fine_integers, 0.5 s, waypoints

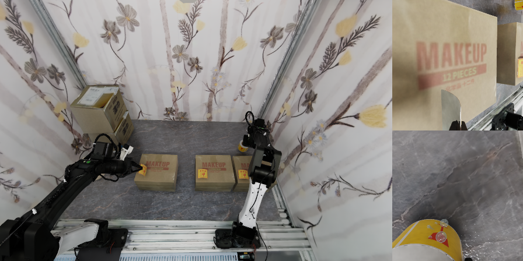R 507 -453 64, 39 -7 -92, -20 -98 0, 19. L 261 165 179, 30 -72 -63, -3 -67 74, 0. Camera -111 -86 883, 67 -2 -75, 0 -100 3
50688,-45298,6353,30263,-3014,6282,1874,26136,16462,17925,22786,1162,3645,15

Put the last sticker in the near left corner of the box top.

50766,-45488,5125,30251,-3142,6138,0,25202,16202,16614,22522,1217,3049,0
